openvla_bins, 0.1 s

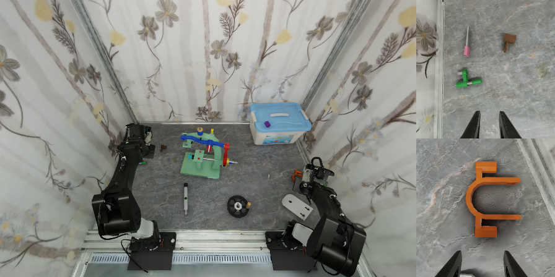R 477 249 882, 17 18 97, 93 28 -22, 45. L -316 65 866, -16 12 98, 98 16 14, 22. Camera 897, 0 -63 -78

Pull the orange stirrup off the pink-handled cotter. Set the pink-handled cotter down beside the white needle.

128 128 128 128 128 128 120 122 126 137 123 129 127 56
